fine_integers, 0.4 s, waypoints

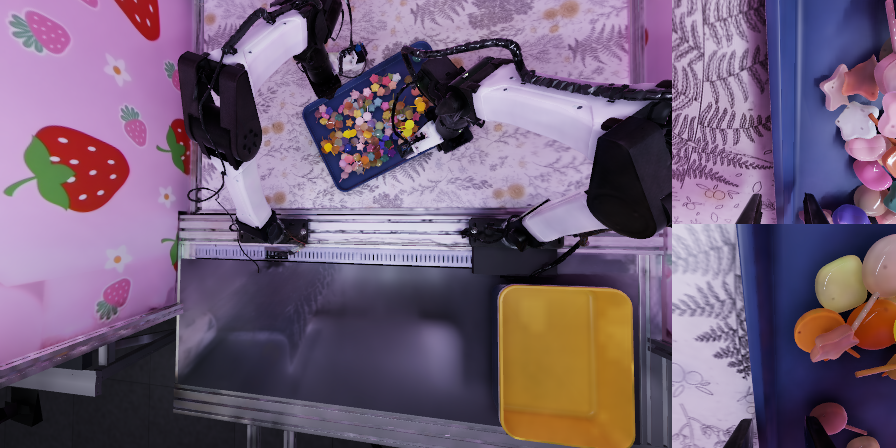R 231 -135 28, 2 0 -100, 90 44 1, 29. L 375 149 29, 0 0 -100, -90 -43 0, 24. Camera 5 6 701, 2 17 -98, 1 -98 -17
23134,-13478,2766,16487,26571,111,2866,37458,14876,2922,26531,-16770,21,2352

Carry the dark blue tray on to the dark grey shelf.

22257,-13616,1335,16697,26602,-113,2766,37639,15104,1358,26631,-16598,-78,2424
